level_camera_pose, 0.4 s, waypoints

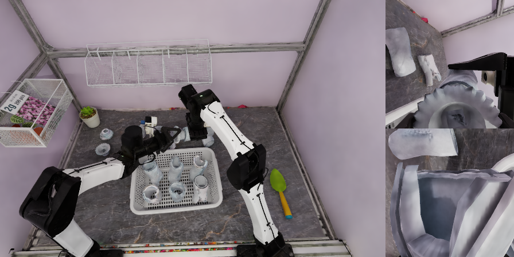R 3 680 543, -8 96 25, 20 27 -94, 60. L -76 660 513, 80 18 57, 34 -92 -18, 69. Camera 876, -1 77 64, 100 1 0
R501670386492596525520527406060 L481665378580518557534408482069

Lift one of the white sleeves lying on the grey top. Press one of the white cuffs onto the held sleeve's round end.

R501670386492596525520526406020 L485666379580517557533407481027
